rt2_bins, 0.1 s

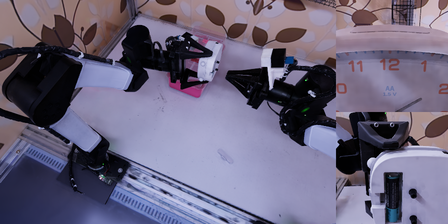R 288 -1 270, 1 100 4, 100 -1 -3, 6. L 286 72 272, 13 -99 7, 1 7 100, 92. Camera -111 2 701, 47 21 -86, 40 -91 -1

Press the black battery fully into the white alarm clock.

0 128 131 129 128 128 128 238 130 129 127 128 128 130 114
